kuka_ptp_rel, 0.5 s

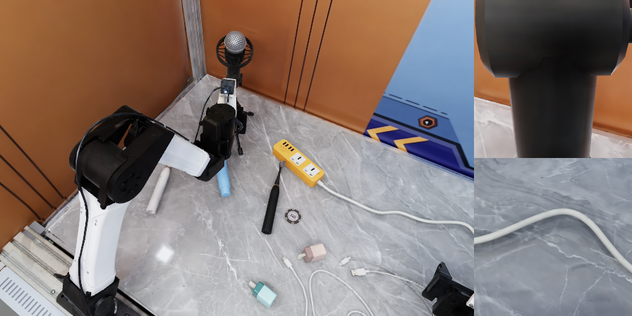R joints 4 88 25 39 6 0, 397 -292 108, 92 -3 -39, -2 -100 3, 93. L joints -5 123 62 53 -28 -2, 560 334 138, 91 39 -11, 39 -92 -2, 19. Camera 42 7 709, 51 30 -80, 51 -86 0

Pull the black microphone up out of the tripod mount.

R: PTP_REL {A1 2.22, A2 0.33, A3 3.52, A4 -0.63, A5 -4.02, A6 -3.44}
R: GRIP(85.9)
L: PTP_REL {A1 -6.92, A2 -13.43, A3 -6.17, A4 0.25, A5 5.55, A6 0.38}
L: GRIP(0.0)
